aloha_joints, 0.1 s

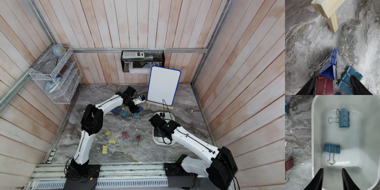R joints 41 67 47 -54 16 42, 208 -188 107, 38 -3 -92, -8 -100 1, 36. L joints -33 133 110 -44 18 31, 429 -26 49, 15 -45 -88, -92 -38 4, 57. Camera -115 -60 895, 63 -1 -78, -2 -100 0
[-0.567, 2.320, 1.911, -0.774, 0.307, 0.544, 0.60, 0.709, 1.169, 0.819, -0.935, 0.286, 0.739, 0.38]

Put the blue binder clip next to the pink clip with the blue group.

[-0.568, 2.328, 1.873, -0.630, 0.331, 0.528, 0.60, 0.709, 1.169, 0.819, -0.935, 0.286, 0.739, 0.39]
